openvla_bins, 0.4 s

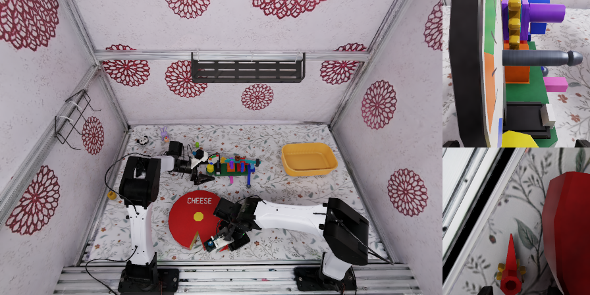R 25 345 799, -26 70 67, -50 -69 52, 39. L -43 101 973, 96 15 22, 3 76 -65, 81. Camera 885, 0 -64 -77

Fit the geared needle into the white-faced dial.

127 131 132 128 128 128 112 132 128 129 128 128 128 240
